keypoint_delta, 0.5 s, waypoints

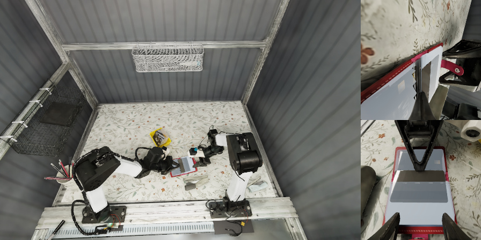R 64 863 387, -75 64 -18, -24 0 97, 54. L -25 865 362, 81 55 20, 53 -83 15, 0. Camera 886, -1 78 63, 100 1 0

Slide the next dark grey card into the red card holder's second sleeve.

R499507497502500496499500504 L510497505504496499499504498
